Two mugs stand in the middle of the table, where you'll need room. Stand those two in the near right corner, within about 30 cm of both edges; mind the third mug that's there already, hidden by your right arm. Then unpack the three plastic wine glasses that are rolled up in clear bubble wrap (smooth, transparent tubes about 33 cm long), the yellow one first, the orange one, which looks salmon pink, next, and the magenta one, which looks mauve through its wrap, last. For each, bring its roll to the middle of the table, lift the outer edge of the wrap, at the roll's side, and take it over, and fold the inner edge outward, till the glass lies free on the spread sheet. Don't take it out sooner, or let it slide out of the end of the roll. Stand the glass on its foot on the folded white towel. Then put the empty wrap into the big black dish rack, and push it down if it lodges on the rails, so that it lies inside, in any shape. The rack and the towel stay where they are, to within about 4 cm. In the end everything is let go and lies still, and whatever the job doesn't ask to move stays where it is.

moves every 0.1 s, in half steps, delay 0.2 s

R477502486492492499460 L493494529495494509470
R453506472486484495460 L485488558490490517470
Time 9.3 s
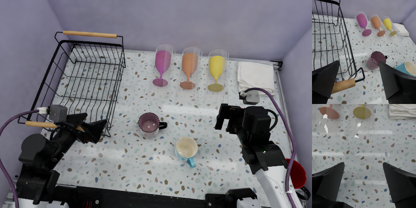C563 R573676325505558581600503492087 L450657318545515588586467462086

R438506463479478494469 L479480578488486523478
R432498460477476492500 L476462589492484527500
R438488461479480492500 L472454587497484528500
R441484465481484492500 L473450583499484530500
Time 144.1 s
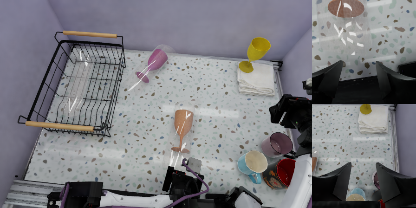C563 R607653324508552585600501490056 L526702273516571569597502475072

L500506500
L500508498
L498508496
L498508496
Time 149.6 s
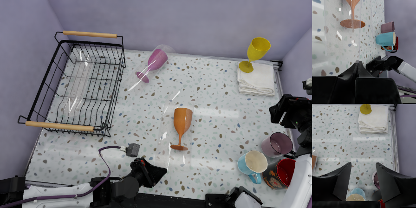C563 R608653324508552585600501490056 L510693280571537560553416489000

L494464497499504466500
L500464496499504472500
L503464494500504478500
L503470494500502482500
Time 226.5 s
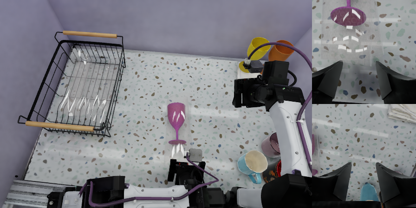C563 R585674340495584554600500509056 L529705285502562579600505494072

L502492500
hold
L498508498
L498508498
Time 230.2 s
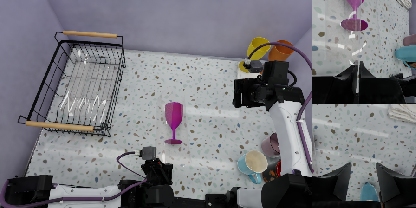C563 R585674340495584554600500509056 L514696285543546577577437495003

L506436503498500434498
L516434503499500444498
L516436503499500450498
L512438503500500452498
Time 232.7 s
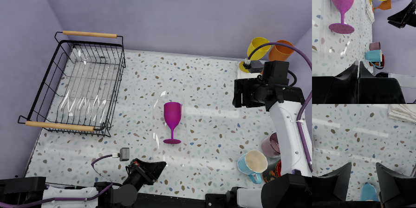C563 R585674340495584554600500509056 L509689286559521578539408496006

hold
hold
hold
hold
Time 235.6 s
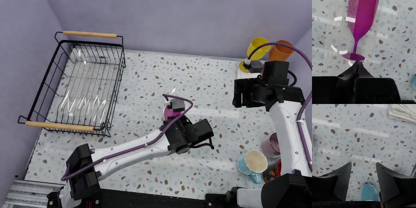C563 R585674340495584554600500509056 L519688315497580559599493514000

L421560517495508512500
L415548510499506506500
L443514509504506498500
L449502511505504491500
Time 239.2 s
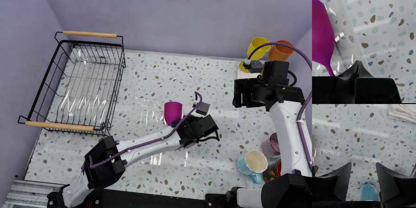C563 R585674340495584554600500509056 L538705319521582553594499465000

L512528495503498506500
L510526495503498506500
L512522495
L512524497
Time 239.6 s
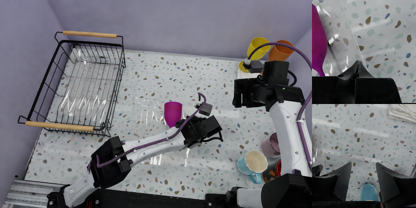C563 R585674340495584554600500509056 L542707319521582553594499465000

L508522497
L502520498503498506500
L498516498503498506500
L498514498
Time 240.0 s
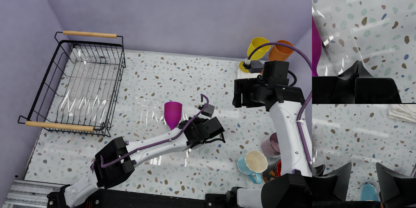C563 R585674340495584554600500509056 L543709319521582553594499465000

L498512496
L498514496
L496514496
L496510498
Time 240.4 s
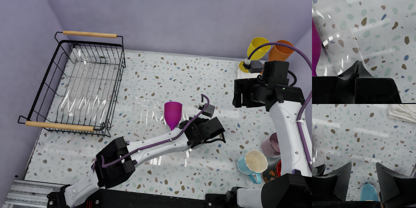C563 R585674340495584554600500509056 L544709319520582554594500465000

L496506500
hold
hold
hold
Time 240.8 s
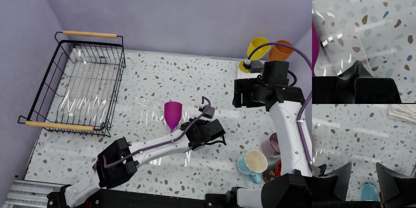C563 R585674340495584554600500509056 L543710319518582554594502466000

hold
L488472501
L478444500
L468416501
L472410503
L464388503501500492500
L457378508503500490500
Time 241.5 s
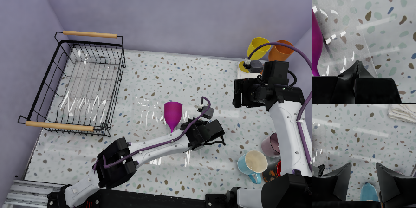C563 R585674340495584554600500509056 L540709317515583553594505466000

L445382509501500492500
R473504490494502501481 L422408505
R448510483486504499481 L403442499
R423516473480506500485 L391468494
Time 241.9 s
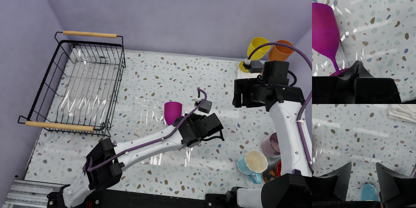C563 R584674340496584554600500508045 L533693319517581555595502468000

R433514474482506500500 L425474497498506498500
R435514470480510500500 L455458514503504490540
R439512469478514498500 L476448526509504487540
R427514467476516496500 L475446530509502489540
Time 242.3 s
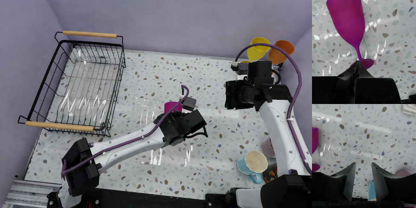C563 R574676337493588547599502510037 L520691319513583554595505469006

R413512466476514496500 L455444538513500489519
R415504468478516496500 L442442543517498488515
R421500469480518496500 L430442547521496490508
R423500469480518496500 L424440551523496490500
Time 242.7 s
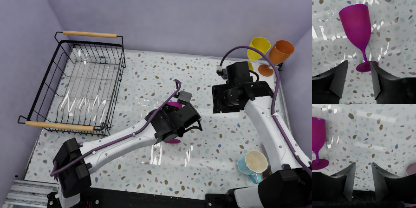C563 R559681331495594534600503507037 L513686324514580558596504471055

R425502469480518496500 L424442551525496490500
R425502467478516496500 L418448548525496490500
R445498475484514495500 L439456538521496492500
R445498473484514495500 L439456538523498492500
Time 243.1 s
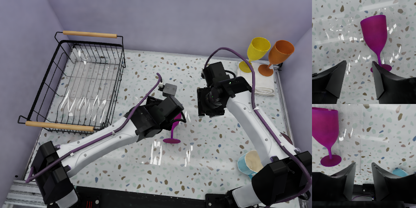C563 R546683327497597523600503502037 L501681330513575565597504476056

R441498471484514495500 L439458540523498492500
R429500468482514496500 L423462541523496492500
R441498473486510495500 L435460538521496492500
R441500469484512495500 L437456536523498490500
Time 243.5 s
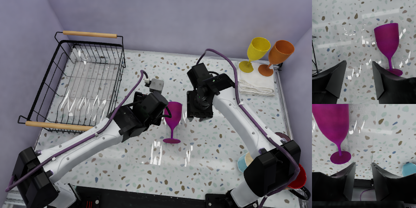C563 R538685325498599516600503499037 L492678334512571570598504479056

R439498467482512496500 L437458534525498492500
R424498465478512496500 L421464533525498492500
R435498468482508498500 L438464530521498492500
R453514468484508497500 L440462528523500492500
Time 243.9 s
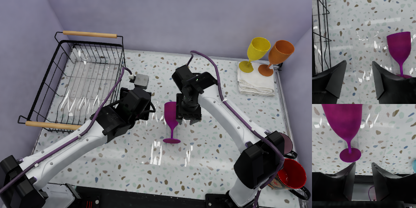C563 R528687322499600508600501495037 L480675338509565576599504484056

R469526471486508497500 L444464525523502492500
R470534475488508497500 L430472522523502492500
R472536476490506497500 L440472522519502492500
R480528482492504497500 L452468520521504492500
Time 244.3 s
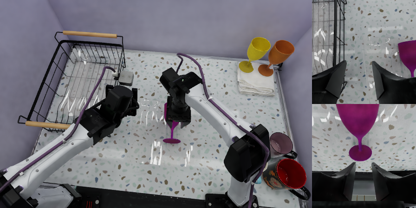C563 R522690320499600502600501492037 L469673341506559581599504489056

R489514485 L467470517519506492500
R495504490 L469480513517506492500
R497502490 L469478513515506493500
R497502490 L479478510515508493500
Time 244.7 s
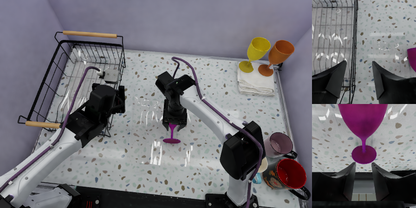C563 R520693318500600499600500491037 L460670344504554584600503493056

R497502490 L487478509514508495500
R497502490 L491482507514508495500
R499502490 L491482507512508495500
R501502492 L487484507512506495500
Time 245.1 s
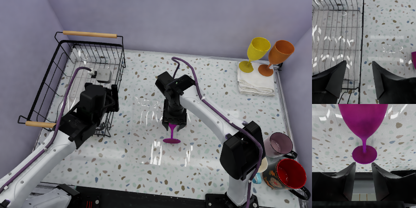C563 R519693318500600499600500490037 L456669345504551586600503494056

R504500496 L487482507512506495500
R506500495 L492482505512508495500
R506500495 L498486502512508495500
R504500498 L504486502510508495500
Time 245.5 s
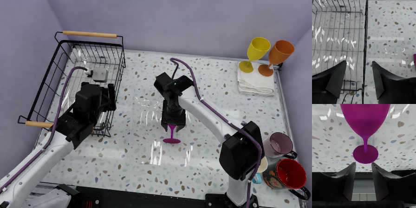C563 R519694317500600498600500490037 L453669346504550587600502495056

L506486501510508495500
L506486503510508497500
L506486503510508497500
L504486504508506497500
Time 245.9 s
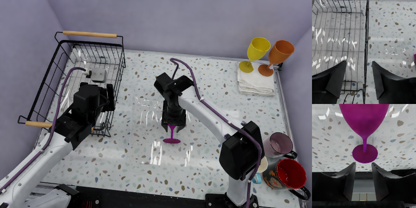C563 R519693317500600498600499490037 L453669346505549587600502494056

L502488502506504497500
L502494502
hold
L500504500
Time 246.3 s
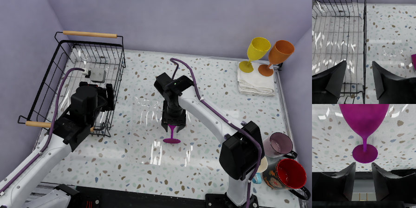C563 R519693317500600498600499490037 L453667346508545589600500491056

L500504498
L498504498
L498504498
L498504500
L498504498
hold
L500504500
hold
L500504500
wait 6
R502526500492496501500
R504546500484494501500
R504560500478494502500
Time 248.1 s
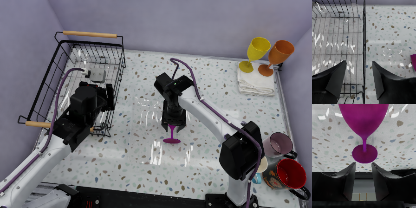C563 R519694317501600498600499490037 L453667346508545589600501491056

R502550500480494504500
R498540502489498507500
R496528504497498508500
R494524503501500510500
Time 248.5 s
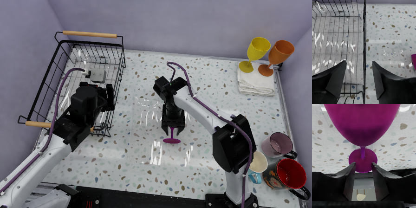C563 R521703316505599487600495494037 L453667346508546589600501491056

R492524505503500510500
R491520507503500510500
R491518509503500510500
R491516509503500510500
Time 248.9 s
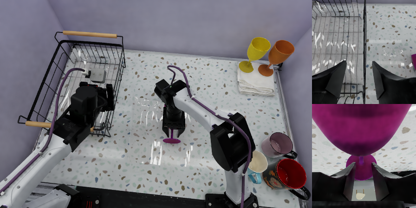C563 R521707315504599487600495494037 L453667346507546589600501491056

R492518505503500508500
R492514505501500508500
R493508507501500508500
R494506503499500506500
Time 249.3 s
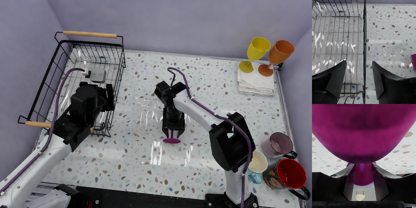C563 R520709316503599489600496494037 L453667346507546589600501491056

R496504500
R496504500
R496504500
R496504500
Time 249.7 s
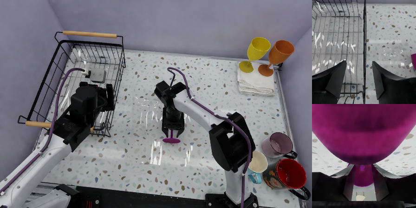C563 R520709316502599489600497494037 L453667346507546589600501491056

R498504498
R502504498
R504504496
R504502496
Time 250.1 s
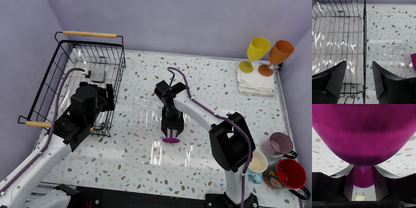C563 R519709317500599490600499495037 L453667346507546589600501491056

R503502492
R503500490
R503500490
R503500490496500498464
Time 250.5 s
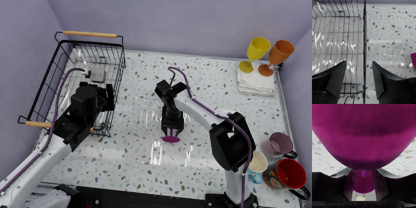C563 R519709318500600490600500494037 L453667346507546589600501491056

R503500490496500498464
R503500490496500498476
R501502492498500498493
R501502492498500498493
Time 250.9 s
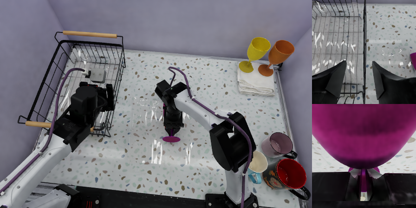C563 R519709318499600490600500494008 L453667346507546589600501491056

R501502492498500498493
R504458496512500499493
R506414499528498497493
R533396511544498498493
R557380533558498501493
R577400549564498500493
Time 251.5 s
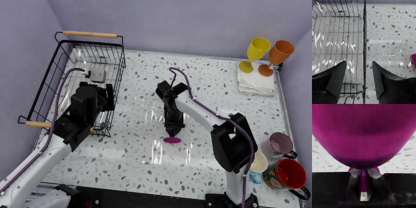C563 R521706316500600492600499494008 L453667346507546589600501491056

R584428563562498500493
R589456576558498499493
R563470569548496498493
R557464573550494497493
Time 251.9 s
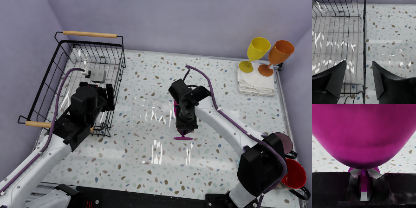C563 R534696316499599511600501494008 L453667346507546589600501491056

R557454577554494499493
R574450580560494501493
R561448573554498499493
R561446577556496499493
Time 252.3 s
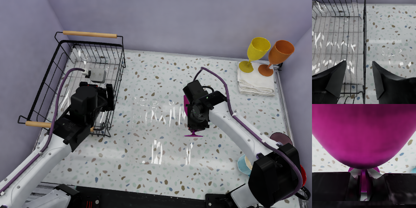C563 R544697320499598522600502496008 L453667346507546589600501491056

R560446581556494497493
R574450582558494499493
R559446573552498499493
R555440577556494499493
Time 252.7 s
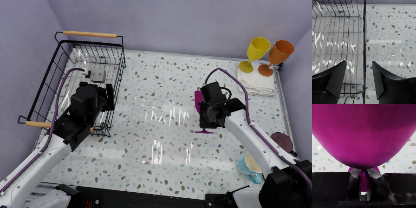C563 R556696324500594535600502496008 L453667346507546589600501491056

R556436581558492499493
R572438584560492499493
R559438577554496499493
R557432579556494497493
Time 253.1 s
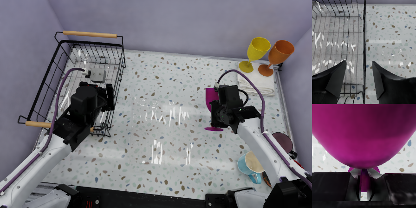C563 R566696328499588547600503497008 L453667346507546589600501491056

R556430581558490497493
R572428584562492496493
R563428577556496495493
R561422579560492495493
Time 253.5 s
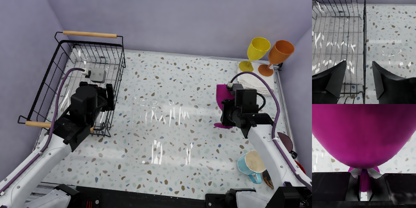C563 R577695332498582558600504497008 L453667346507546589600501491056

R562418583562490494493
R574416584566490494493
R565416576557494491493
R561414579559492489493
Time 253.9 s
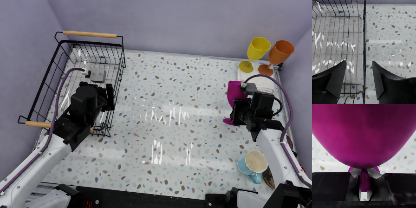C563 R587695336497573568600507497008 L453667346507546589600501491056

R563418579559490489493
R582424579561492490493
R570428568553494489493
R569420570555492487493
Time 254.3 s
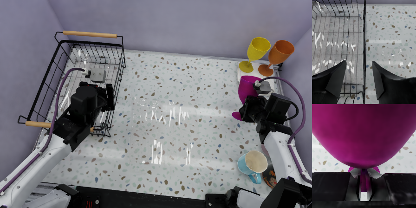C563 R599693342497560580600509498008 L453667346507546589600501491056

R567412574559490485493
R583410577563490484493
R574418564555494485493
R572412564557494483493
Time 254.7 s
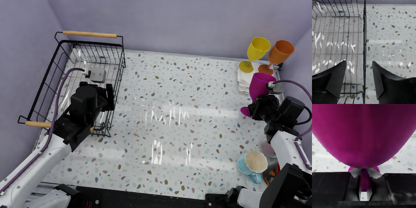C563 R607692346495550587600510500008 L453667346507546589600501491056

R570404568558492481493
R585402573562492480493
R588412584559496483493
R582404603558496481493
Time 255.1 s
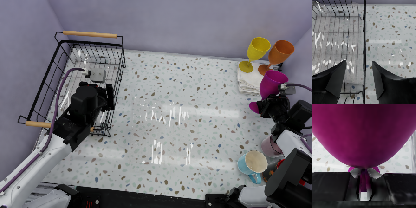C563 R617693350494538592599510502008 L453667346507546589600501491056

R555388595554494477493
R537380575548496476493
R530384560542496478493
R525400580538498480493
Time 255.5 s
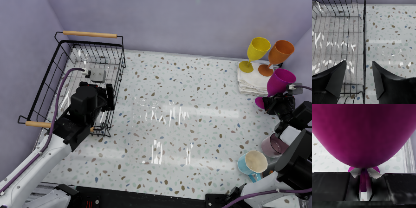C563 R625695358494528596599511503008 L453667346507546589600501491056

R524418604534498481493
R517436621529500483493
R511432597527502484493
R509430598527504484493
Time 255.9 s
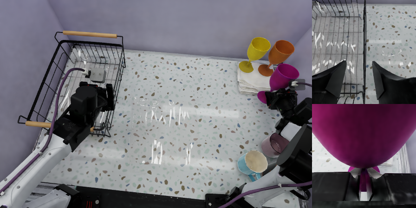C563 R627696368492524597599509506008 L453667346507546589600501491056

R515432601529506483493
R518434613529506483493
R515434593529506483493
R511442571527506486493
